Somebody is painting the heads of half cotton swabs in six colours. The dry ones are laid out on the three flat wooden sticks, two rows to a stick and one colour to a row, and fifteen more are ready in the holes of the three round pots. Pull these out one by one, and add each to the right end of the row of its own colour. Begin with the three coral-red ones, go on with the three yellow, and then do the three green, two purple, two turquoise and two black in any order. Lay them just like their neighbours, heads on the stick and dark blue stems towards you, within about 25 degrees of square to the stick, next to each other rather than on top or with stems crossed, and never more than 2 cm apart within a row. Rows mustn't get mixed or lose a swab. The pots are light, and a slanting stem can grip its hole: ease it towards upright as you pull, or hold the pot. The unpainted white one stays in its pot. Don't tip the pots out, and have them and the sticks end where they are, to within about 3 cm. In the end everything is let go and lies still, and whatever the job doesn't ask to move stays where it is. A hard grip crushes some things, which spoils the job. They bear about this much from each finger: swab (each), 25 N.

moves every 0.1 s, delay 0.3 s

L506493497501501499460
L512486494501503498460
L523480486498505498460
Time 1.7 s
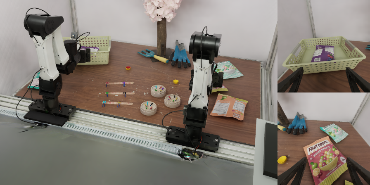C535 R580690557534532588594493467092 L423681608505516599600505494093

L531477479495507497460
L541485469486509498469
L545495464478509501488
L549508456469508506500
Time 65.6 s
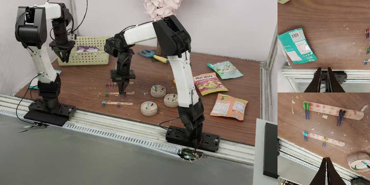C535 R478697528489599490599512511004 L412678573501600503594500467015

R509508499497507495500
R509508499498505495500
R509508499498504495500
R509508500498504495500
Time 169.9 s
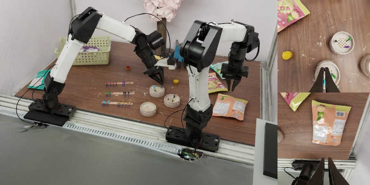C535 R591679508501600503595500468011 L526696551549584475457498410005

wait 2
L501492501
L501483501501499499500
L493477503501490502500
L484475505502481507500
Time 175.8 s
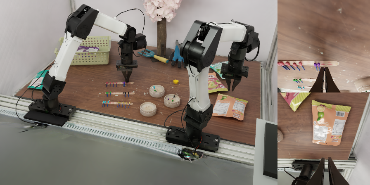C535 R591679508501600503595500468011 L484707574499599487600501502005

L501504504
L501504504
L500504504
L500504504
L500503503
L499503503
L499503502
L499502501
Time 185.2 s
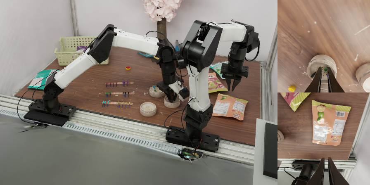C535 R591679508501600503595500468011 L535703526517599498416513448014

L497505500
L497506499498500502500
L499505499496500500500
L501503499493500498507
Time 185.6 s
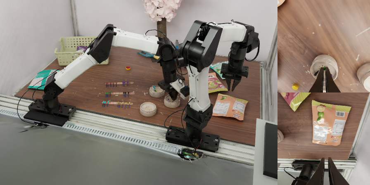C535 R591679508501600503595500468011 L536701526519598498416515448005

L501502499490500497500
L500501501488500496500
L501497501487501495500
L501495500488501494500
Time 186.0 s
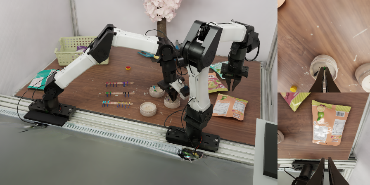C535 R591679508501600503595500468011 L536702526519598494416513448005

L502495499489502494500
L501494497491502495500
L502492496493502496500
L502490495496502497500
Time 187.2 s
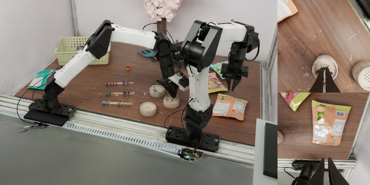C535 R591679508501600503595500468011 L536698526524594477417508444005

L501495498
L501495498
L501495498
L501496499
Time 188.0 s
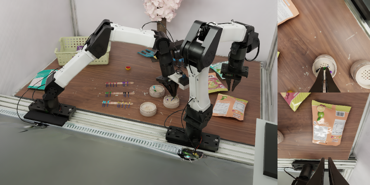C535 R591679508501600503595500468011 L536696526524594476417508444005

hold
L501494499
L501486500500500499500
L491478501500494501500
L479476502501487505500
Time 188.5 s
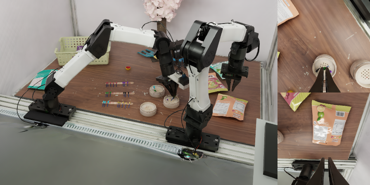C535 R591679508501600503595500468011 L536695526524594476417508445005

L462485508501471509500
L449498514502458513500
L442512521502444516500
L448516527503435516500
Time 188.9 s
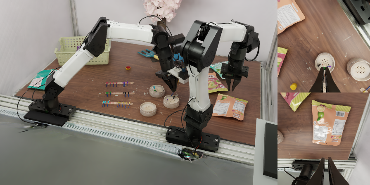C535 R591679508501600503595500468011 L534688526527594477420508440005

L450517531501428515500
L448516534500425514500
L444515533497424514500
L441514535496422513500
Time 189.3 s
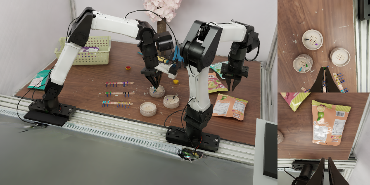C535 R591679508501600503595500468011 L515687529519598489456498410005

L439514533493422512500
L435515529491423511500
L437515525489425509500
L440515521488426506500
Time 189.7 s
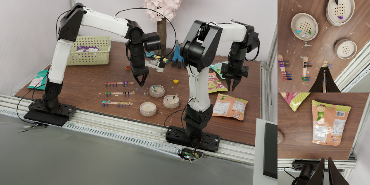C535 R591679508501600503595500468011 L498689537511599494526492404005

L450518516488434505500
L458521512488441505500
L470528507489456508500
L477534503490467510500
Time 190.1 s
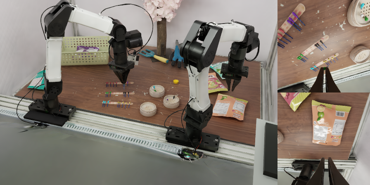C535 R591679508501600503595500468011 L479690545509599490584487447005

L485532499493480510500
L488530498494488510500
L490525499496493509500
L489521500497495508500
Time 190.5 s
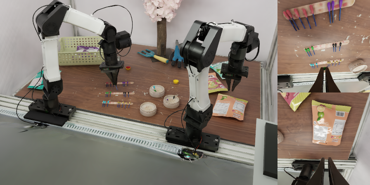C535 R591679508501600503595500468011 L471694548511598484598486487005

L489518500498496508500
L488517500498497508500
L488517500498497508500
L488517500499497508500
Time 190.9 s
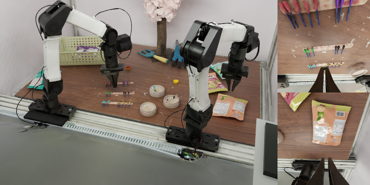C535 R591679508501600503595500468011 L471697547510598482599488493005

L489514500499497507500
L491509501500498505500
L495504502
L497501502
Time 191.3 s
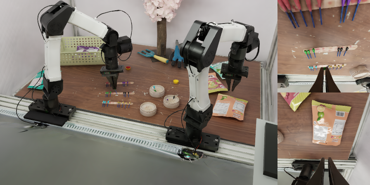C535 R591679508501600503595500468011 L470700547507598480600492495005

L498501500
hold
hold
hold
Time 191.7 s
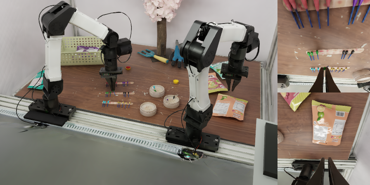C535 R591679508501600503595500468011 L469701547505598480600494496005

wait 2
L500504501500500501500
L499508502500500502500
L499511505502500503500
L499512508503500503500
L500511511505500503500
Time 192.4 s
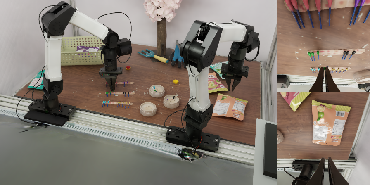C535 R591679508501600503595500468011 L468702548503598481600496496005

L501510513506500503500
L501510512506500502500
L501510512506500503500
L500508510505500502500
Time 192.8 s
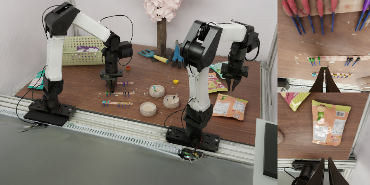C535 R591679508501600503595500468011 L468705549501598482600499496005

L500506508504500502500
L500503505
L500501503502500501500
L499501503
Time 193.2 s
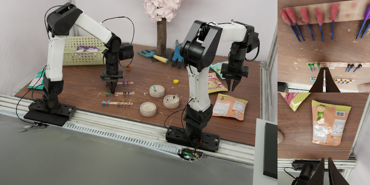C535 R591679508501600503595500468011 L468708551499599485600500496005

L499501503
L500501503
L500501502
L500501502
L500501502
L500501502
L500501502
hold
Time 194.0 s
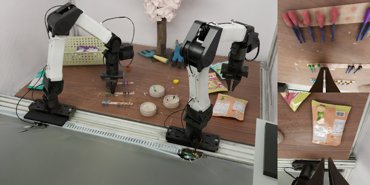C535 R591679508501600503595500468011 L468708551498599486600501496005

hold
hold
hold
L501499500500506499500
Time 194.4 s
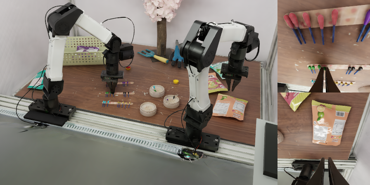C535 R591679508501600503595500468011 L468708552498599487600501496005

L502499500499511498500
L502499500499518496500
L502499500499523496500
L502499499499518497500
L501498499499512498500
L500498498499507499500
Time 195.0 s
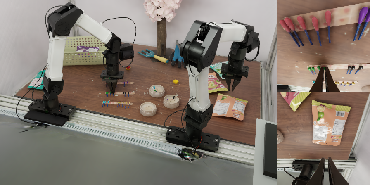C535 R591679508501600503595500468011 L468708552498599488599500487005

L501498498499505499500
L501498498499503499500
L501498498
L500498498
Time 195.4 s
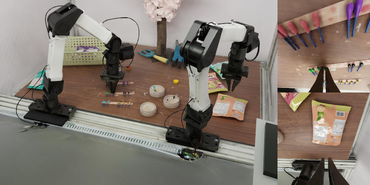C535 R591679508501600503595500468011 L468708552498599488597499477005

L501498498
L501499498
L501499498
L500499499
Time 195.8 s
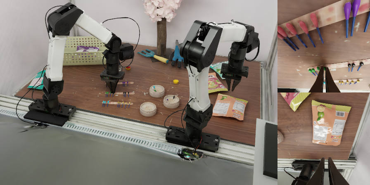C535 R591679508501600503595500468011 L468708552498599488597499475005

L500499499
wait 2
L500499499499500500514
L500499500500500500506
hold
L501499500500500500495
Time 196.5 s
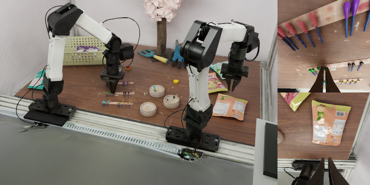C535 R591679508501600503595500468011 L468708552498599487597498474007

hold
hold
hold
R495501501500496500505 L503492502502500497500
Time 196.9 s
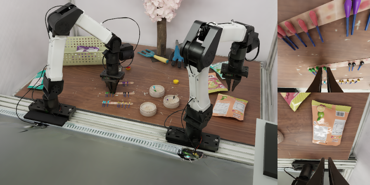C535 R591679508501600503595500468011 L468708552498599487597499474011

R490502503500492500505 L506485504503500494500
R480505505499481499500 L508470508507499489505
R471507508498471498500 L511457511510499484505
R461508510498457495500 L488452517511498486500
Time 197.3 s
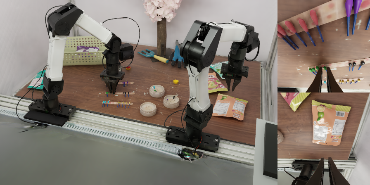C535 R591679508501600503595500469013 L468708552498599487597499474011

R457509512498448493500 L464455522509498490500
R453511513498440492500 L434467524506499499500
R452511514499435491500 L418478522504501506500
R452512515501433490500 L412483518502505509500
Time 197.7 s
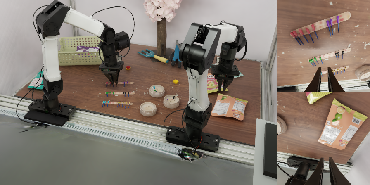C535 R580682512501600502600499500015 L469695556514599496596486475015

R453512516503433490500 L411484515502507510500
R454512517505433490500 L414483513502510510500
R454512519506433491500 L418483511502512510500
R454512521508433492500 L433485508501514509500
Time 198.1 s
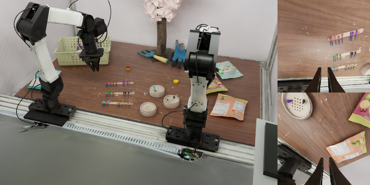C535 R562685517506600503577493563015 L445685566514599502597487482015

R453512523509433494500 L447485509501515508500
R456512523509436495500 L467488507502515505500
R457513522509439497500 L480492504502514504500
R464518519508449498500 L490496502501510503500
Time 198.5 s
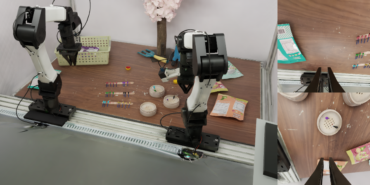C535 R546689522507599513517486597015 L419680571505600502598495480015

R469523516507457500500 L495497502502507502500
R479520513506471501500 L497497504502504501500
R485516512505481501500 L497498505502502501500
R490508510505489502500 L498498505
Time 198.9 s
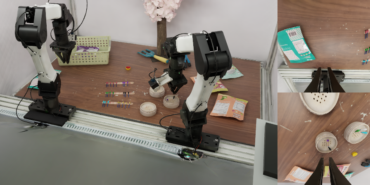C535 R534694527500598522462480590015 L413678572502600502595498469015

R492505506503493502500 L498498505
R494503502501496501500 L498498505
R495503500500497501500 L499499504
R496503499 L499499503
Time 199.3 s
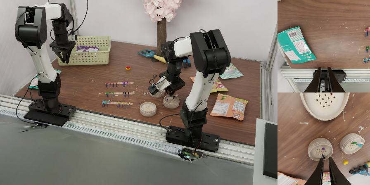C535 R531698530496597526446476581015 L413678572502600502594499466015

R497504499 L500500502
R497504498 L500500502
R498503498 L501500502
R499501498
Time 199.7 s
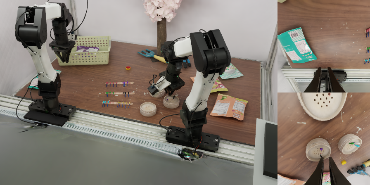C535 R530698531495596527445475580015 L413678572501600502594499466015

hold
hold
hold
hold
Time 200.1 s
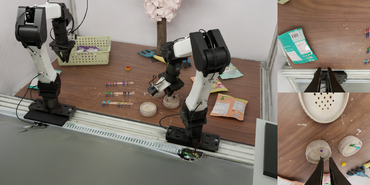C535 R530699531494596526444475579015 L413678573501600503594500466015

R501502501
R502504502499501498500
R502509500497501498500
R503512499496501497500
R503511498496501497500
R503511497495501497500
R503509497496501498500
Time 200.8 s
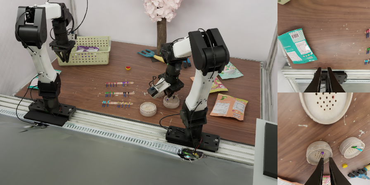C535 R530701530494597524444477579015 L413678573502600503594500466015

R502507497497501498500
R502503499
R502501499
R502501499
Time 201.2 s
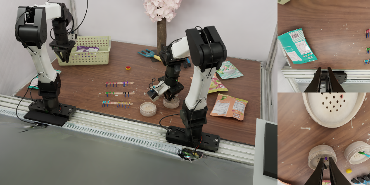C535 R530704529496598518443483581015 L413678573502600503594500466015

R502501499
R502501500
R502501500
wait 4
R500499500500501500491
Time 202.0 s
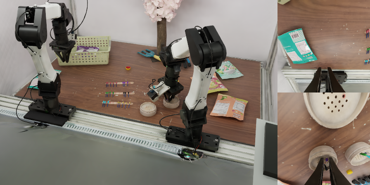C535 R530705529496598518443483581015 L413678573502600503594500466015

R499499501500500500491
R499499501500500500495
hold
R499498500497500501500
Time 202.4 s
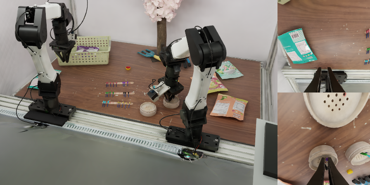C535 R530705529497598518443484581007 L413678573502600503594500467015

R500498499495500502500
R500497499491500504508
R500496499489500506500
R500496498487499507500
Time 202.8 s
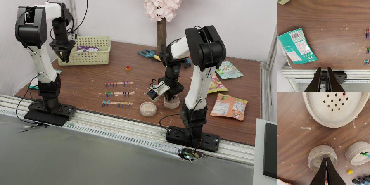C535 R530705529497598517443484581004 L413678573502600503594500467015

R499495497487498507500
R498494496487498507500
R498493496488498507500
R497492496491498506500
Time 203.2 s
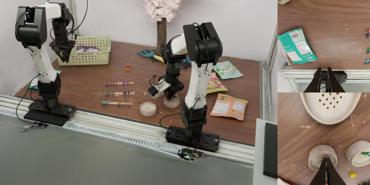C535 R531704530494599508446490583004 L413678573502600503594500467015

R497490495494498505500
R496488493496498504500
R497486493497498504500
R497484493498498503500
